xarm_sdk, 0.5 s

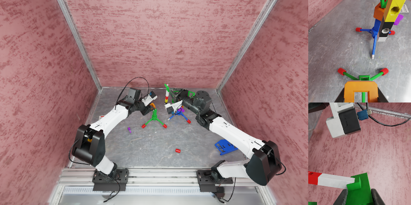R 372 -35 360, 71 71 -4, -10 15 98, 33. L 375 76 207, 43 -66 -62, -85 -53 -3, 34. Camera -120 75 863, 63 -2 -78, 0 -100 3
right.set_servo_cartesian([371.9, -35.3, 359.7, 92.2, 10.0, 135.4])
right.set_gripper_position(299)
left.set_servo_cartesian([375.4, 76.0, 207.4, -177.5, -51.8, -60.3])
left.set_gripper_position(309)

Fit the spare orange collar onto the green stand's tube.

right.set_gripper_position(184)
left.set_servo_cartesian([376.3, 65.0, 213.7, -179.8, -51.0, -58.5])
left.set_gripper_position(0)
